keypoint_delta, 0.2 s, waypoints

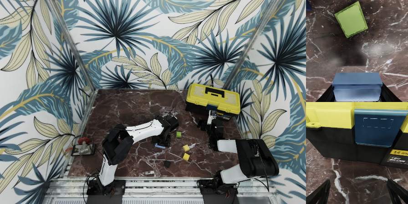R 373 806 497, 10 42 90, 99 3 -12, 93. L 53 833 333, 0 100 -1, 98 -1 -22, 63. Camera 885, 1 78 63, 100 -1 0

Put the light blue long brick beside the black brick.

R500500500 L541504486458500508538499492
